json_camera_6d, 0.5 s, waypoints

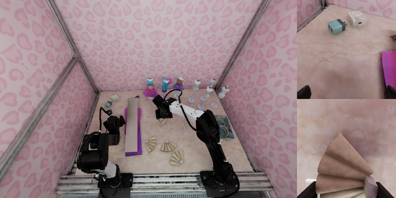R 112 133 953, 2 39 92, 100 -10 2, 70. L -257 149 933, -27 -34 90, 93 -34 15, 93. Camera 878, -2 -64 -77
{"right": {"position": [0.112, 0.133, 0.953], "rotation": [-0.098, -0.917, 0.387, 0.995, -0.097, 0.021], "gripper": 0.070}, "left": {"position": [-0.257, 0.149, 0.933], "rotation": [-0.252, -0.878, -0.407, 0.930, -0.336, 0.150], "gripper": 0.093}}

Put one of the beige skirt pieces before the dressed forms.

{"right": {"position": [0.143, 0.074, 1.004], "rotation": [-0.214, -0.958, 0.192, 0.973, -0.193, 0.123], "gripper": 0.068}, "left": {"position": [-0.257, 0.149, 0.933], "rotation": [-0.250, -0.878, -0.408, 0.930, -0.335, 0.151], "gripper": 0.093}}
